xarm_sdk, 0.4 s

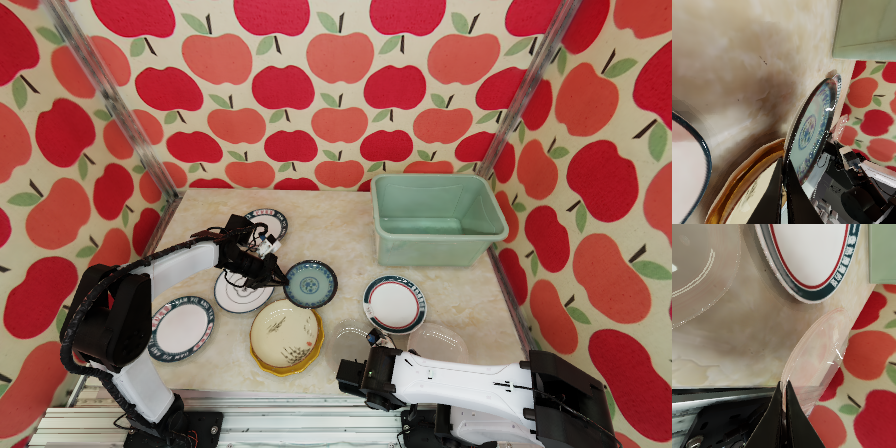R 107 -239 67, 36 -48 -80, 47 -65 60, 5. L 325 83 82, -3 -72 -70, -1 -70 72, 5. Camera -54 -55 793, 63 0 -77, 0 -100 0
right.set_servo_cartesian([106.7, -239.1, 67.3, 143.2, -0.3, 36.5])
right.set_gripper_position(44)
left.set_servo_cartesian([325.4, 83.5, 81.9, 134.2, 0.8, -1.9])
left.set_gripper_position(43)

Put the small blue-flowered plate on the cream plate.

right.set_servo_cartesian([106.7, -239.4, 67.5, 143.2, -0.3, 36.6])
right.set_gripper_position(0)
left.set_servo_cartesian([267.6, 110.9, 99.6, 132.8, 1.8, -17.0])
left.set_gripper_position(0)
